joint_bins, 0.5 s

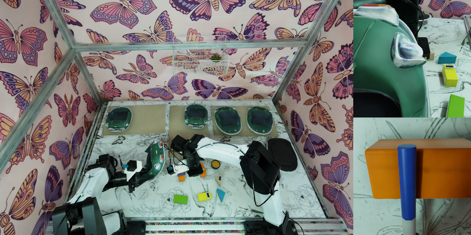R joints 52 119 89 -60 1 -51, 239 0 38, 0 -1 -100, 97 23 -1, 7. L joints 14 70 31 -59 78 98, 179 179 161, 22 -96 -19, -97 -22 0, 19. Camera -116 61 883, 63 1 -77, -1 -100 -2

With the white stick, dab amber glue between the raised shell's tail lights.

111 101 110 140 102 119 0 128 128 128 128 128 128 0
